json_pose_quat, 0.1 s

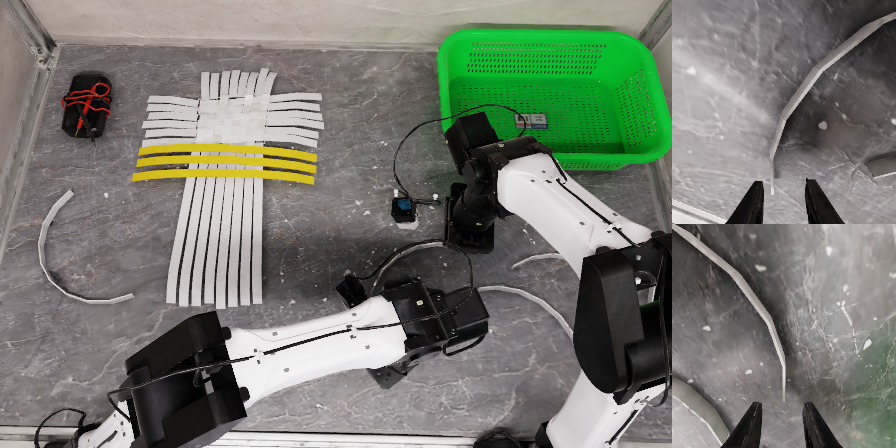R 337 -202 45, 2 5 -100, 99 -13 1, 28. L 153 -91 39, 5 -1 -100, 63 -78 4, 28. Camera 4 -2 859, 40 -1 -92, 0 -100 1
{"right": {"position": [0.337, -0.202, 0.045], "rotation": [0.014, -0.752, -0.658, -0.024], "gripper": 0.028}, "left": {"position": [0.153, -0.091, 0.039], "rotation": [0.011, 0.942, 0.334, 0.022], "gripper": 0.028}}

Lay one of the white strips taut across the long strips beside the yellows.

{"left": {"position": [0.149, -0.084, 0.042], "rotation": [-0.007, 0.943, 0.332, 0.025]}}
